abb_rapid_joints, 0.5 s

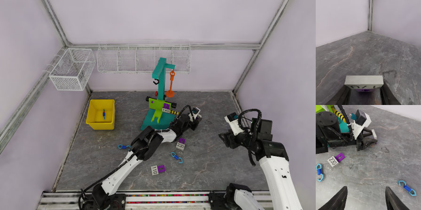R joints -11 52 52 -50 -23 -27, 258 -286 214, 65 28 -70, 40 -91 1, 58. L joints -48 153 106 35 2 0, 471 -218 49, 64 -74 -21, -76 -66 2, 46. Camera -102 56 877, 63 -1 -77, -1 -100 1
T_ROB_R: MoveAbsJ [-10.6,52.1,52.3,-50.3,-22.9,-26.6], vmax, fine, tool0;
T_ROB_R: g_MoveTo 57.9;
T_ROB_L: MoveAbsJ [-48.0,152.8,106.2,35.1,1.6,-0.5], vmax, fine, tool0;
T_ROB_L: g_MoveTo 45.8;

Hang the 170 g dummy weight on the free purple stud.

T_ROB_R: g_MoveTo 58.3;
T_ROB_L: MoveAbsJ [-47.9,152.7,106.0,35.0,1.5,-0.5], vmax, fine, tool0;
T_ROB_L: g_MoveTo 69.7;
